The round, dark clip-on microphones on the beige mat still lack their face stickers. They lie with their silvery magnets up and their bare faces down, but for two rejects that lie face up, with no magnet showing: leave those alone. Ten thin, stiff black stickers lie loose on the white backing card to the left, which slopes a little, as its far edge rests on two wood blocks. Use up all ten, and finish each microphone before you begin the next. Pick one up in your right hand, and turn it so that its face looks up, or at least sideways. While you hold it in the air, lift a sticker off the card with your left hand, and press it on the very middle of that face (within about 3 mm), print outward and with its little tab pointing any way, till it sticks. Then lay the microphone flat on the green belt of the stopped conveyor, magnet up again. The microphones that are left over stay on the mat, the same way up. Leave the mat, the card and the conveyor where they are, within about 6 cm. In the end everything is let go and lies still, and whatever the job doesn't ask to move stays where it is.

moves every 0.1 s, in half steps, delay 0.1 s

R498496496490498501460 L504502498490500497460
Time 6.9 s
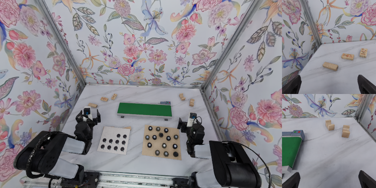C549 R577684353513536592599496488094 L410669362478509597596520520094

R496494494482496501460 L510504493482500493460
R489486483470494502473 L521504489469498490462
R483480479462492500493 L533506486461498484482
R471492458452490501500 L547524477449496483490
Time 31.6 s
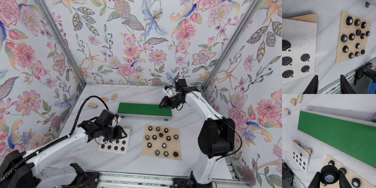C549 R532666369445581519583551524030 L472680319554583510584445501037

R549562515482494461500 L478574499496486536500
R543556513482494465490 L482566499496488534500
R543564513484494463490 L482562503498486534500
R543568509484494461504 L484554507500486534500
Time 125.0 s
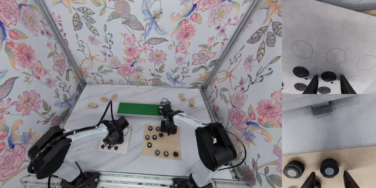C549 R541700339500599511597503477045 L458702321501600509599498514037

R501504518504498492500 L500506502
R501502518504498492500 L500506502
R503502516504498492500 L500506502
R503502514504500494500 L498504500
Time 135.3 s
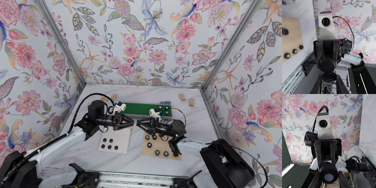C549 R494645326403486518485599496028 L488641324599516495516401500023

L502510508
L502508506
L502508504
L500506502
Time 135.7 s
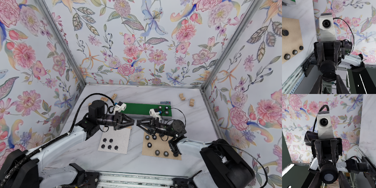C549 R494645326403486518485599496028 L488642325599516496516401500023

L500506500
L500506498
L498506498
L498506498
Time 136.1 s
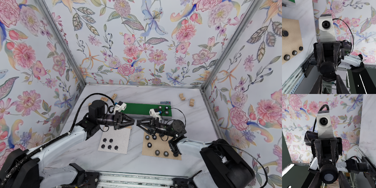C549 R494645326403486518485599496028 L488642325599515496515401500023

L498506498
L498506498
L498506498
L500504498
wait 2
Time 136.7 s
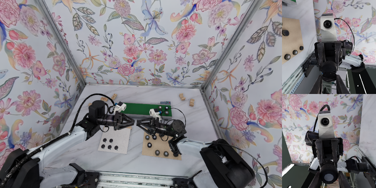C549 R494645326403486518485599496028 L488643325599516496516401501023

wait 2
L504500500
L506502500
L508502500
L510502499
L512500501
L514500501
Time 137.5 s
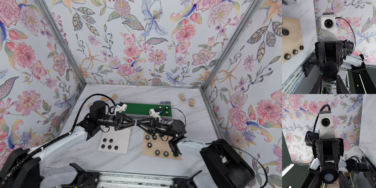C549 R494645326403486518485599496028 L489643325599516496516401501023

L516500503
L522502501
L524500501
L518500501
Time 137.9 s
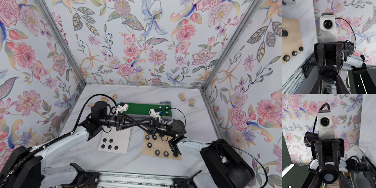C549 R494645326403487519486599495028 L492644325599516496516401501023

L514498501
L508498500
L502498498
L500496498
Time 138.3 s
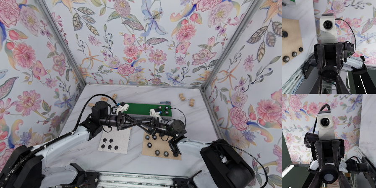C549 R494645327403487519486599495028 L492644325599516497516401501023

L498496498
L498498496
L498496496
L498496496498502500520
L498496496498502500520
L498496496498502500512
R504498504 L498496496
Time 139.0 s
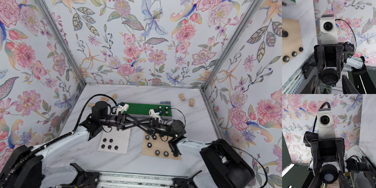C549 R494645326402487518486599495028 L492644325599516497516401501043

R506498506 L498496496
R506498506 L500494496
R504498506 L498492498
R502498504 L496492498
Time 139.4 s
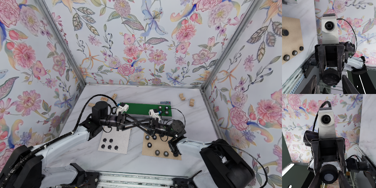C549 R494645325402487517486599495028 L492644325599517496517401503043

R502498504 L490490501
L484488501
L484488503
L484488501
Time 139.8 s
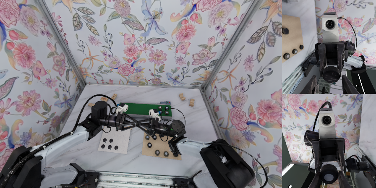C549 R494645326402487518486599495028 L490644325599516495517401504043

L484492501
L482492501
L484492501
L486492501
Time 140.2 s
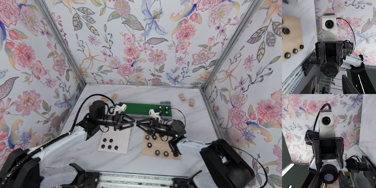C549 R494645326403487518486599496028 L488643325599516495516401503043

L490494499
L492494500
L496494500
L496494500
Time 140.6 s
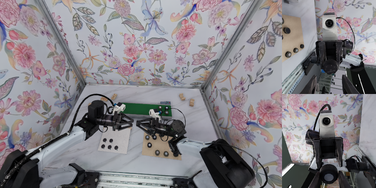C549 R494645326403487518486599496028 L487643325599516495516401503043

L498494502
L498494502
L498494502
L498496502
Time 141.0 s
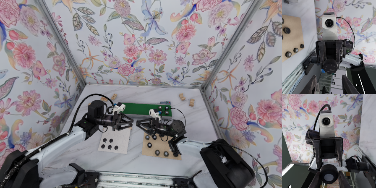C549 R494645326403487518486599496028 L486643325599516495516401503043

L500496502
hold
hold
R504502500505500492500 L496498500504498506494
R508504500511498481500 L494498500507496514494
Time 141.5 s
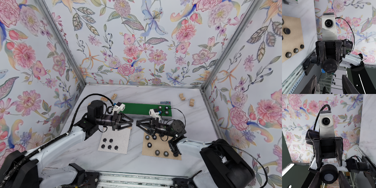C549 R494644326403486518486599496028 L486643325599516495516401502042

R516510505514496467500 L484502501511494523500
R521520511515494457500 L476510503512492533500
R523544521511494445500 L466532498508490540500
R526566526502494440500 L458552495505488546500
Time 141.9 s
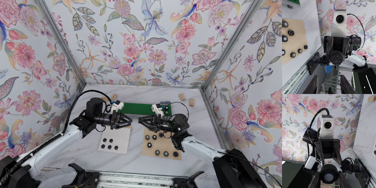C549 R497639329402495517497599511028 L484640324597524497524403495037

R530586534496492434500 L451572487503486548500
R536594536492492434500 L449580483501486550500
R539600542490492434500 L447584481501486550500
R539612542484492435500 L447590479501486550500
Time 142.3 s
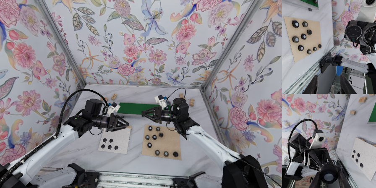C549 R502640339404518520523595522028 L478647322590543503543410494037

R531602520481494449500 L457576485498490538500
R533596520481494449500 L457586481494490538500
R536588524483494447500 L457596479492490541500
R528570524485494457500 L465586480492490537500
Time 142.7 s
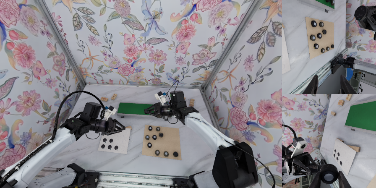C549 R506649348411541519545586522028 L473654320582557509557418494037

R532574528485496455500 L463586478492490539500
R536582526481496451500 L462588476494490540500
R529570520481496459500 L465580478494492534500
R532576524481498455500 L463586478492490537500
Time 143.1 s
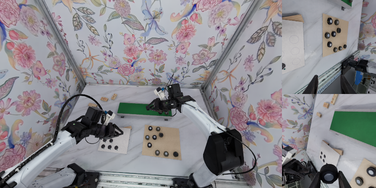C549 R510654360423560520563573525028 L468665317571570510570429497037

R536580524479498451500 L461590480492490541500
R529570518481498459500 L467578480492490535500
R531576520479496455500 L463584480492490537500
R533584518477496451500 L461590482490486541500
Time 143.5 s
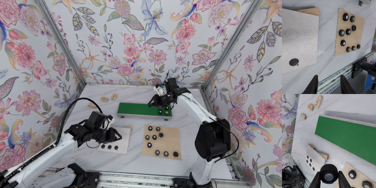C549 R513659367434572521575562525028 L465673315562578511578438499037

R527572514479496459500 L465580482490488535500
R529582512479496455500 L465586484490486539500
R531588508477496449500 L463592488492486541500
R520574505479496457500 L469582488492488535500
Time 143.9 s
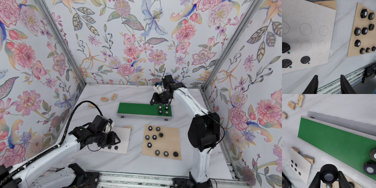C549 R517665376449583521585546525028 L462682313550586511586450502037

R520586503477496455500 L469576492494486536500
R522590493475496453500 L472566498496486536500
R520582497479496457500 L476560497496488534500
R519582485479494457500 L474556498496486536500
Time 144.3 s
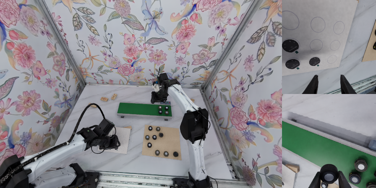C549 R519673384465591521592529526028 L460690311537592509593463505037

R518578475479496457500 L474546500498486534500
R515568477482496461500 L478538499498488534500
R512560473480496467500 L480528503500488528500
R512558469480498469500 L482520505502488528500
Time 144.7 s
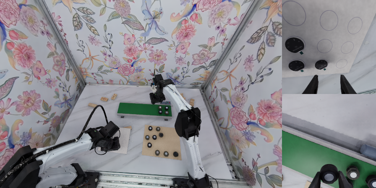C549 R520679388481596520595513528028 L459696310524597508597475508037

R514556465480498471500 L480518503500488530500
R512556463480498473500 L478520499498490534500
R508552463481498477500 L476520497498490532500
R506550466481498481500 L472520496498490532500
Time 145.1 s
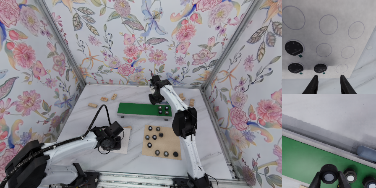C549 R521682388490597520596504529028 L460697312516598509598483509037

R506550464481500485500 L470518494498490534500
R506548464481500489500 L470516494498490530500
R504550464481500491500 L472514494499492524500
R502550464479500491500 L470512494499492520500
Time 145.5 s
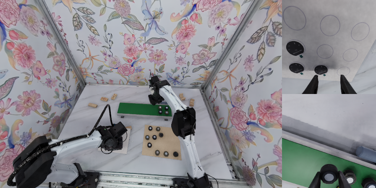C549 R522684388492598520596502529028 L460698312509599509599490511037

R502542464481500491500 L471512492499494518500
R502538466481500491500 L473512492497494516500
R502538466481500491500 L473512492497494516500
R502538466481500491500 L478512493497496514500
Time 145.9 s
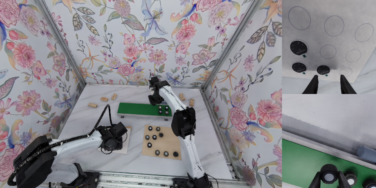C549 R522685388492598520596502529028 L459698312506599509599492512037

R502538466482500493500 L484508495499498510500
R500534466484500493500 L492504496
R502526472486500495500
R503518480490500497500
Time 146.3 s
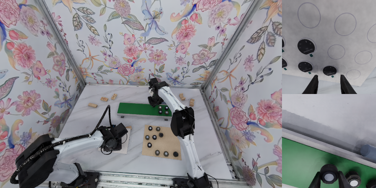C549 R521687386494599516596501529028 L456700311501600509599498514037

R505512488494502496500
R506508494
R504504496
hold
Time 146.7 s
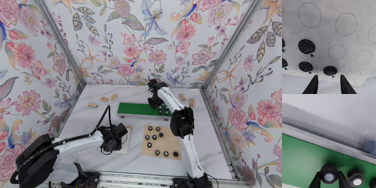C549 R522690383496599512596500529028 L456700311501600509599498514037

hold
R498492506
R498492506
R498492506
R498492506
R498492506
R498492504
R498492504
R498492504502500502514 L500504500
